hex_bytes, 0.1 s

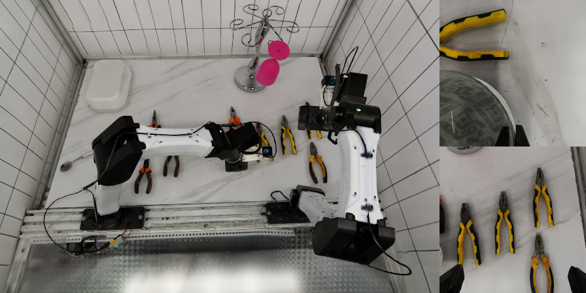R 297 619 424, 3 83 55, 100 0 -6, 93. L 80 773 359, 33 92 22, 5 22 -97, 5. Camera 845, 1 88 47, 100 -1 0

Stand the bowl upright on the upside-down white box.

8008008008008008000107F87FD8007FC7F6801FFF
